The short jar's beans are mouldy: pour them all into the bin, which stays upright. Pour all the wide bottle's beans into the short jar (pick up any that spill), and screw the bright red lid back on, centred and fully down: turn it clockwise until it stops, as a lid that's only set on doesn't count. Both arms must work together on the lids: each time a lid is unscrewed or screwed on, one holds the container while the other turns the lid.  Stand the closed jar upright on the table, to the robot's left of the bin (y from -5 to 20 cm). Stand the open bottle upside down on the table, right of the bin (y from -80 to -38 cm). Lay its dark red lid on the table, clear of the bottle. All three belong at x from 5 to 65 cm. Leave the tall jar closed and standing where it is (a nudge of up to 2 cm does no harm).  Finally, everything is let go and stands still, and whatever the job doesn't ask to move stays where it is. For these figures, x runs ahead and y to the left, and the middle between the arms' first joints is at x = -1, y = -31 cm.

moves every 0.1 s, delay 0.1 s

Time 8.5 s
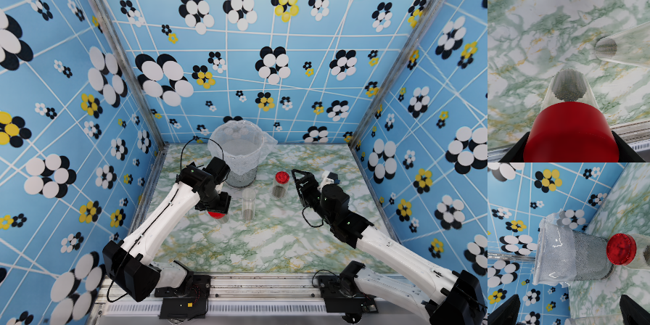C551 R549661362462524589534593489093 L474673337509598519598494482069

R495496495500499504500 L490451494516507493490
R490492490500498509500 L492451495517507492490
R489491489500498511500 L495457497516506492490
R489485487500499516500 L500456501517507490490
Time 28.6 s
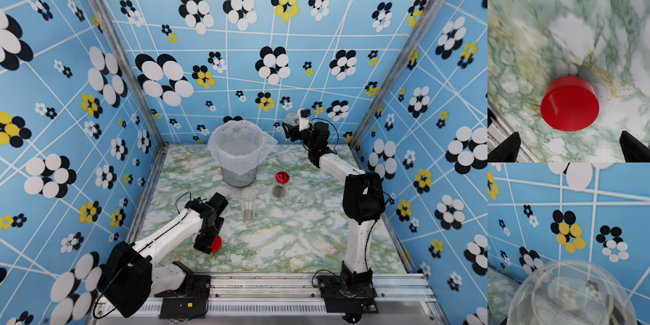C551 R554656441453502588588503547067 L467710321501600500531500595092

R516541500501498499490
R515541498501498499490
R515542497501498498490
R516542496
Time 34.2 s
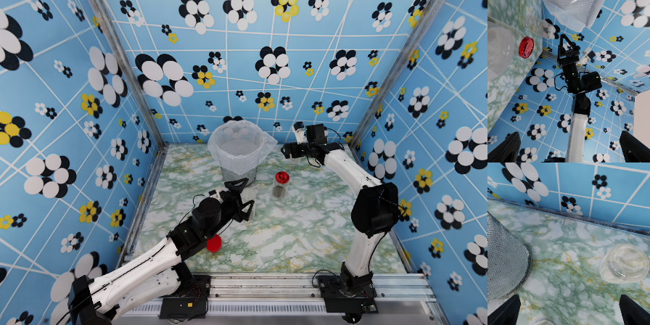C551 R554674415468567567594512532092 L506648343565512575477409535092

R490509446470509490500 L505461504516497481500
R491518446469509489500 L499470501512498486500
R497520457475507491500 L496477499508498490500
R500519461477507491500 L497485498506499493500
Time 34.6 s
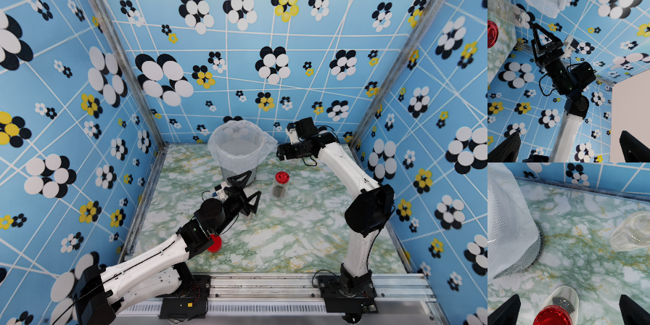C551 R547673403476582551596512526092 L509641345565496576465410525092

R501515465481506491500 L497490498505499495500
R498509469483506492500 L498491498504499496500
R497507471486504493500 L498493498503499497500
R498506475488504493500 L498494498503500497500
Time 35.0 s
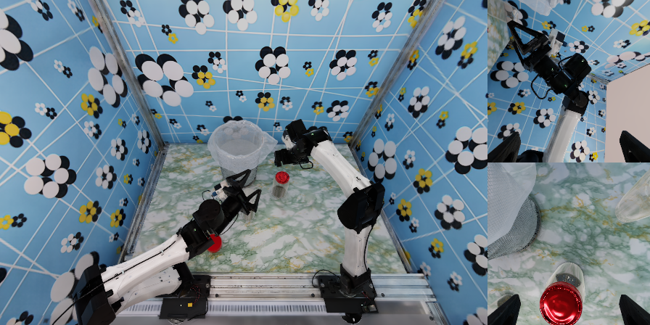C551 R546677395484591537598509520092 L508639345564491577462410522092

R501505478490504494500 L498496499
R501504481491504494500 L499498499
R501503482492503495500 L499498500
R500502483493503495500
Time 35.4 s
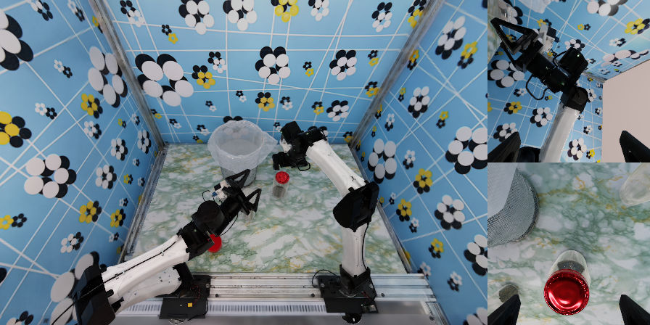C551 R545679391489595530598506518092 L508638345563488577460411520092

R500502483493503495500
R500501485494502495500
R500500488495502496500
R502499490496502497500
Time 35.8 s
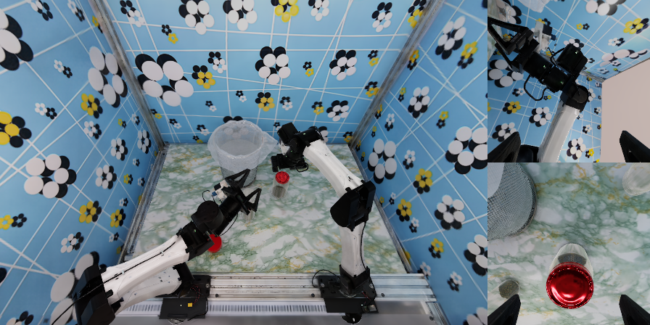C551 R544680388491596526599504517092 L508637345563488576459411519092

R503498491497502497500
R502498492497501497500
R502498493498501498500
R501498494
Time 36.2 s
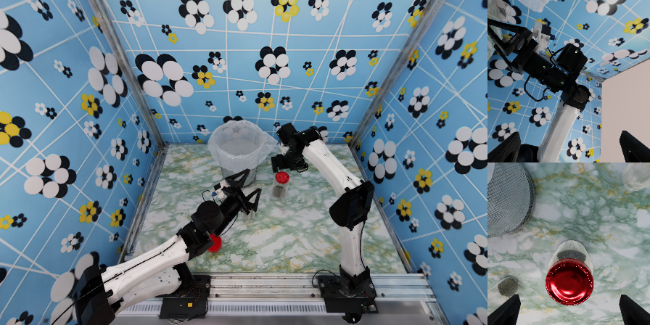C551 R544680387493597524599504516092 L508637345563488576459411519092

R501500495
R501499497
R501499499
hold
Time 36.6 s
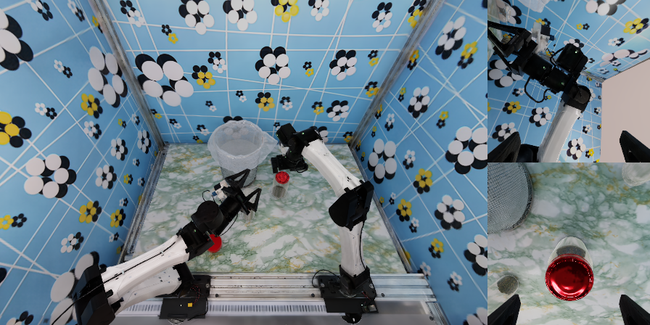C551 R545680386494597523599502515092 L508637345563488576459411519092

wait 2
R500504500500500500500
R499510501
R499517501498500499500
R499520501
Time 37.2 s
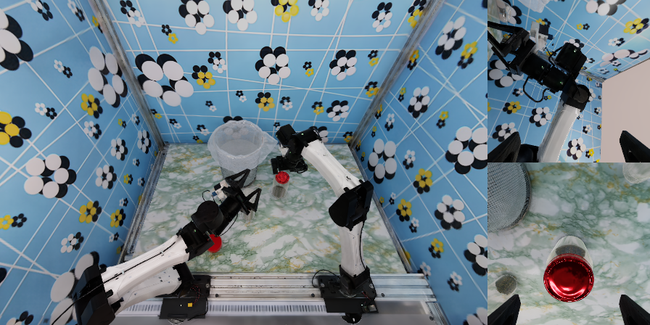C551 R545682385495598521599502515092 L508637345563488576459411520092

R498514503
R498515502
R497511503501500500500
R497510503
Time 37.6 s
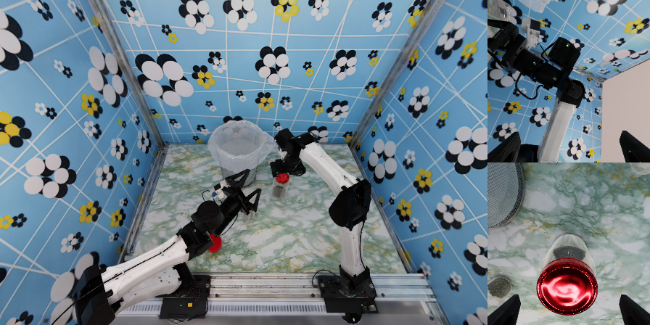C551 R545688385496598519599501515092 L508637345563488576460411520092

R498507503
R498509502500500500500
R499510501
R499511502
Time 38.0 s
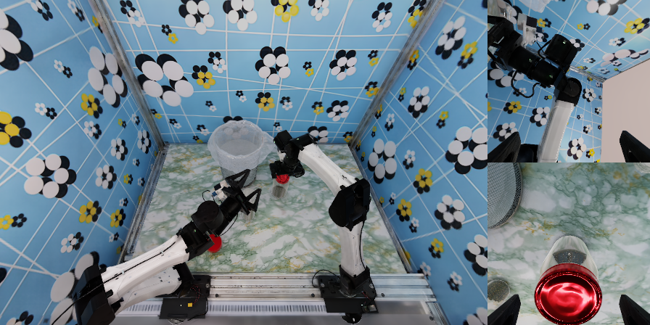C551 R545690385496598519599501515092 L508637345563488576460411520092

R499512501
R499509501
R499506502
R499503502
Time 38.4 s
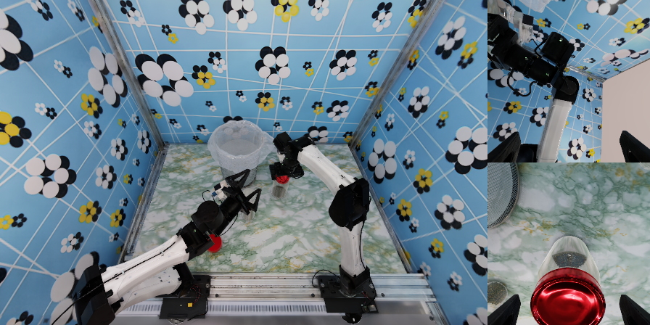C551 R545692385497598518599501515092 L508637345564488576460411520092

R499503501
R499503501
R499503501
R499503500
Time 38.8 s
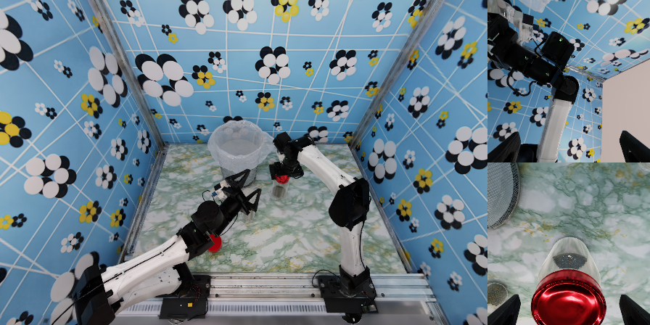C551 R544692386496598519599501515092 L508637345564488576460411520092

R499503500
R500502499
hold
hold
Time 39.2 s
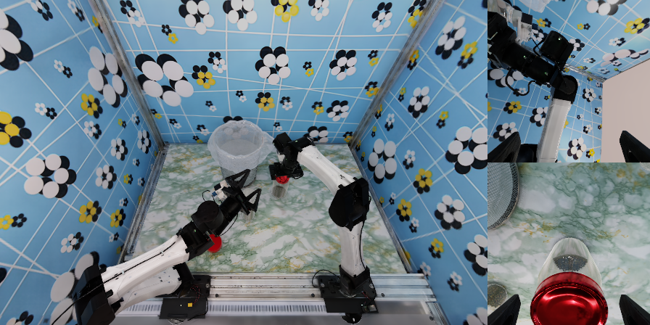C551 R544693386497598519599501515092 L508637345564488576460411520092

hold
hold
hold
R500498500499500500460
R500498500499500500460
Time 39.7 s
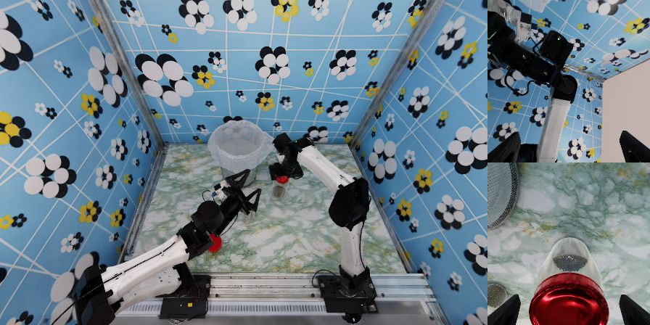C551 R544693386497598519599501515082 L508637345564488576460411520092

R500498500499500500460
R500498501500500500460
R499499501500500500460
R499500501500500500460
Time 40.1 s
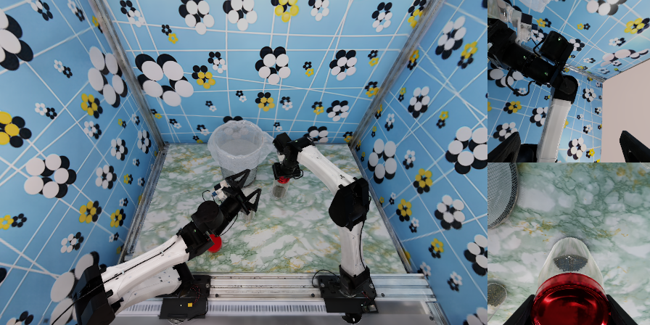C551 R544693385497598518599501515062 L508637345564488576460411520092

hold
hold
R500492500
R500482499
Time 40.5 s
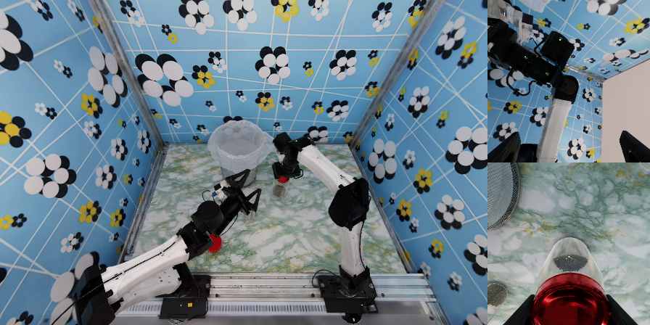C551 R544692386497598519599501515062 L508637345564488576460411520092

R500468496502502504490
R502461491503504508490
R502458483504506513490
R502447479507507517490
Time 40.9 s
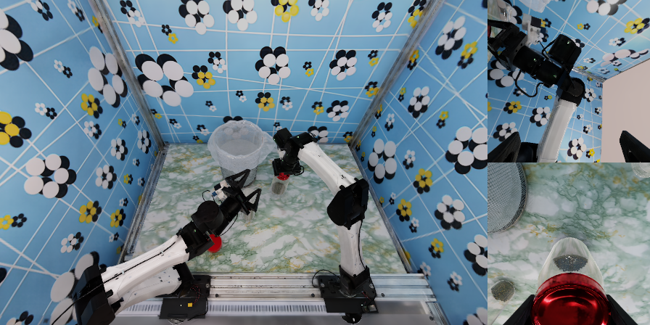C551 R543687386494598519599503513062 L508637345564488576460411520092

R502448481509506517490
R500447483511506519490
R499452484511507520490
R499462486509506518490
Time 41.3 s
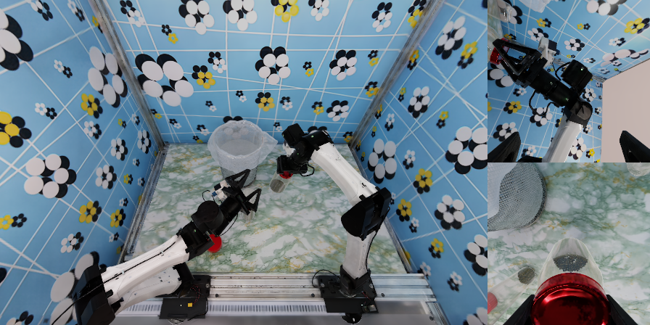C551 R544673379482595526598516508062 L508637345564488576460411520092

R498458485510507520490
R498454485512507522490
R498457486511506520490
R499453485512506521490
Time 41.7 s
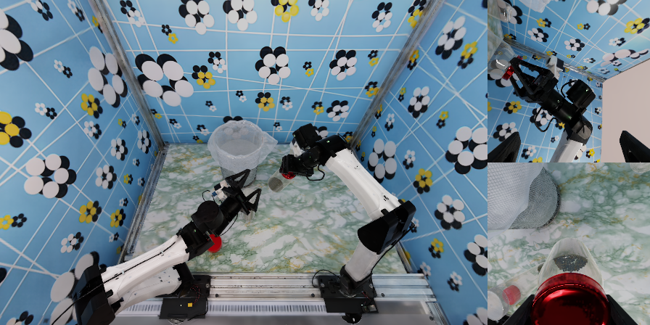C551 R544664372470590533595530503062 L508637345564488576460411520092

R499451485513506522490
R499460487511505520490
R499457485512505522490
R497454484513505524490
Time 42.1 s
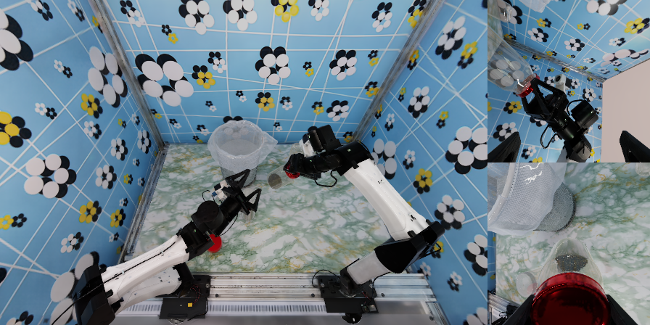C551 R544653366459581542589545501062 L508637345564488576460411520092

R497462488512503520490
R492457486513502522490
R487455485514502525490
R488464489511501521490
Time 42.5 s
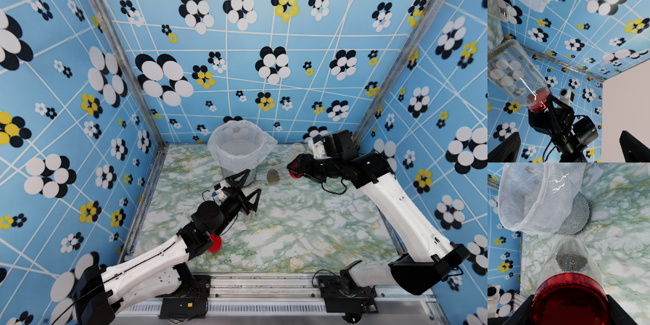C551 R544645360448569550580560500062 L508637345564488576460411520092

R485463488511499521490 L500502497
R482463489511498520490 L499503494499501501500
R481467487510497519490 L498504492
R484468488510497517490 L497503492
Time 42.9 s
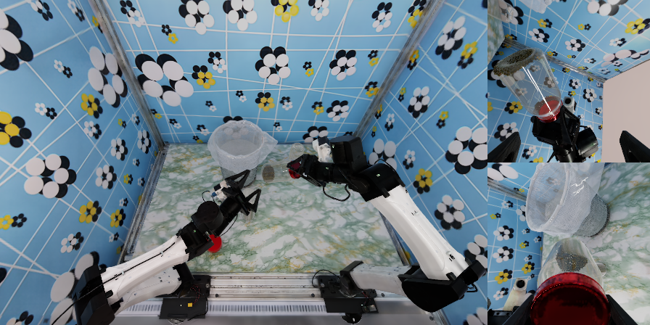C551 R541639356439558554570571502062 L508638344564489576460411520092

R487469491510497516490 L500503496
R489472492509498514490 L501503501
R490474492508497513490 L501502504
R491475492508497512490 L502501505
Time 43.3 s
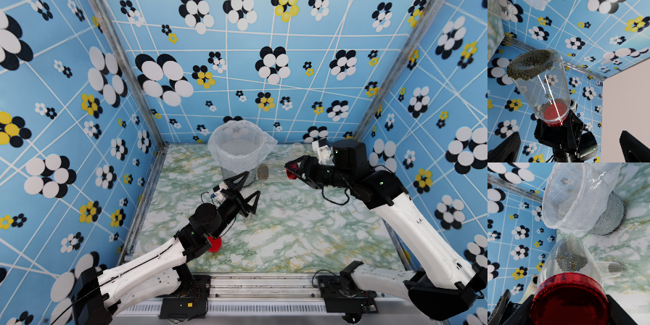C551 R538635353433551554562578504062 L507638343564488576460411520092

R492476493509497512490 L502499505500499500500
R492476492509497511490 L502496505
R492476491509497511490 L501493505
R494477493508497510490 L500491504
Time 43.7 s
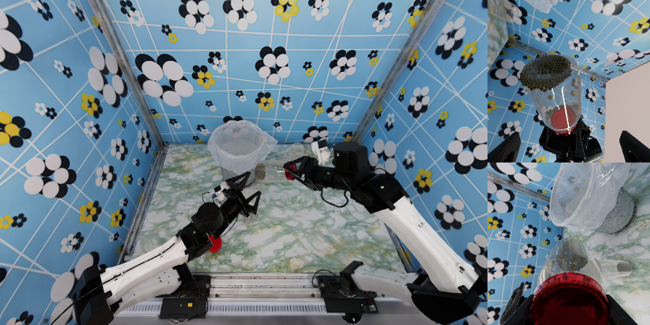C551 R536634351430546554558581505062 L508640344564491576462410522092

R496479495508498508490 L500489503
R497481497508498507490 L500488502502499497500
R498482498508498506490 L500488501502499497500
R498483498508498506490 L499487501502499497500
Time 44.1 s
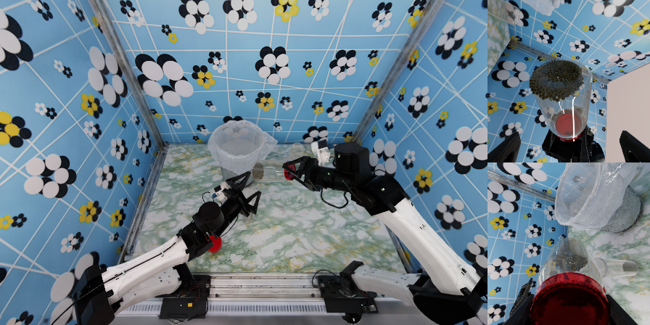C551 R535632350428544554555583506062 L508641344564492576462410522092

R498483497507498506490 L499487501502499497500
R499484498507499505490 L499487501502499497500
R499486499506499504490 L499490501
R499492501504499502490 L499495501
